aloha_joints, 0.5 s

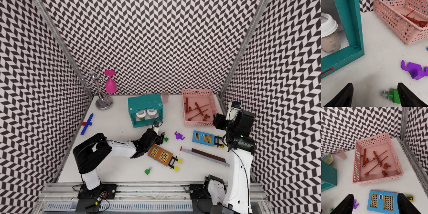R joints -22 53 59 -37 -19 4, 298 -364 289, 87 0 -50, -13 -97 -22, 63. L joints -54 105 47 29 -23 -15, 330 -34 81, 79 -42 -45, -44 -90 6, 64. Camera -119 -55 878, 64 1 -77, 0 -100 -1
[-0.941, 1.837, 0.817, 0.511, -0.403, -0.269, 0.69, -0.379, 0.920, 1.023, -0.644, -0.329, 0.062, 0.67]

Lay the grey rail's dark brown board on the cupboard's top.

[-0.928, 1.858, 0.966, 0.350, 0.062, -0.147, 0.69, -0.373, 0.921, 1.022, -0.645, -0.324, 0.067, 0.67]
